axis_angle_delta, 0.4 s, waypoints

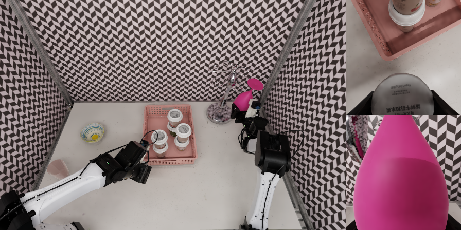R 588 -390 139, 99 12 8, 14 -98 -15, 82. L 255 98 118, 44 -20 -88, -43 -90 -1, 68. Camera -104 -26 884, 64 -1 -76, -1 -100 1

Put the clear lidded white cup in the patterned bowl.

right position: 0.0 0.0 0.2; rotation: -0.25 -0.97 0.01 0.6; gripper: 7.8
left position: 8.2 14.5 1.7; rotation: -0.02 -0.04 1.00 18.7; gripper: 6.5
